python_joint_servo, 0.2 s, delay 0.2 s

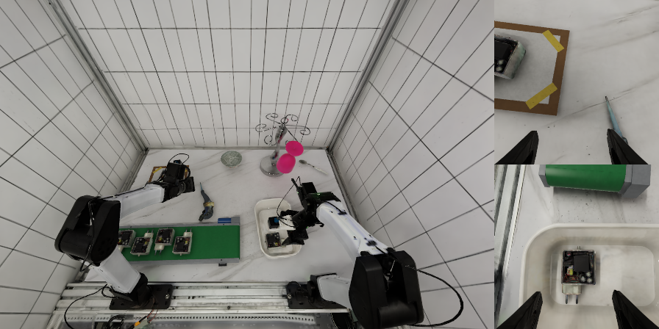R joints 6 77 49 -63 -30 -90, 191 -199 102, -7 50 -86, 99 12 -2, 73. L joints -14 102 59 -9 -13 -20, 436 235 73, 63 7 -77, 15 -99 3, 65. Camera -54 -65 800, 65 0 -76, 0 -100 0
right.servo_j([0.113, 1.346, 0.848, -1.095, -0.527, -1.573])
right.gripper.move(0.073)
left.servo_j([-0.244, 1.787, 1.021, -0.157, -0.234, -0.341])
left.gripper.move(0.065)

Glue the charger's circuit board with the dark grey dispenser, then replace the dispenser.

right.gripper.move(0.072)
left.servo_j([-0.438, 1.837, 1.263, -0.571, -0.395, -0.744])
left.gripper.move(0.059)
